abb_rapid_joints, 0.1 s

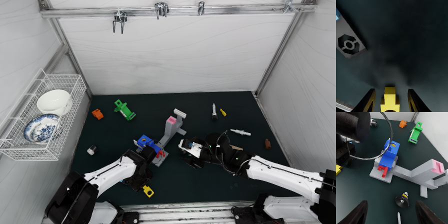R joints 49 70 42 -3 -7 -23, 233 -5 172, 46 71 -53, 89 -36 27, 69. L joints -36 76 37 -50 0 -79, 150 196 23, 0 -1 -100, 68 -73 0, 49. Camera -129 82 875, 64 -2 -77, -4 -100 -1
T_ROB_R: MoveAbsJ [48.5,69.9,41.9,-3.5,-7.3,-23.0], vmax, fine, tool0;
T_ROB_R: g_MoveTo 68.6;
T_ROB_L: MoveAbsJ [-36.2,75.9,36.9,-50.4,0.3,-78.5], vmax, fine, tool0;
T_ROB_L: g_MoveTo 49.5;

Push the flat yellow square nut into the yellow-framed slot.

T_ROB_R: g_MoveTo 69.4;
T_ROB_L: MoveAbsJ [-35.8,76.2,35.7,-49.0,0.3,-78.7], vmax, fine, tool0;
T_ROB_L: g_MoveTo 49.7;
